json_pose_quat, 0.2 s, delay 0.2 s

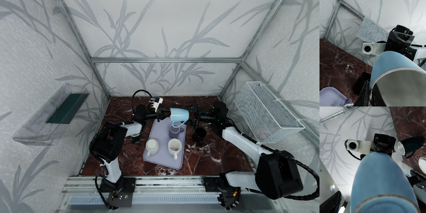R 314 -82 280, 17 98 -7, -35 0 -94, 94. L 358 -10 245, 9 -99 8, -84 -3 55, 5. Camera -49 60 799, 64 0 -77, 0 -100 0
{"right": {"position": [0.314, -0.082, 0.280], "rotation": [0.681, -0.705, 0.189, 0.061], "gripper": 0.094}, "left": {"position": [0.358, -0.010, 0.245], "rotation": [0.631, 0.609, -0.294, 0.379], "gripper": 0.005}}

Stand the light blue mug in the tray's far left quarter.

{"right": {"position": [0.309, -0.119, 0.271], "rotation": [0.672, -0.704, 0.218, 0.072]}, "left": {"position": [0.357, 0.018, 0.248], "rotation": [0.618, 0.609, -0.298, 0.397], "gripper": 0.000}}
